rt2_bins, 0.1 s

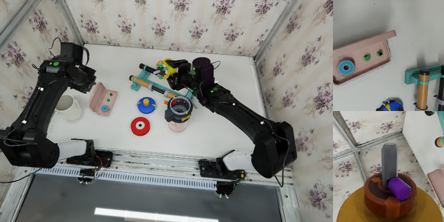R 331 -21 280, 62 74 -25, -39 1 -92, 60. L 282 310 213, 51 3 -86, 82 -33 47, 10. Camera -188 -47 839, 50 3 -87, 9 -100 2

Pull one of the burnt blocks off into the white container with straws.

0 128 128 128 128 128 128 96 123 146 120 139 139 144 245
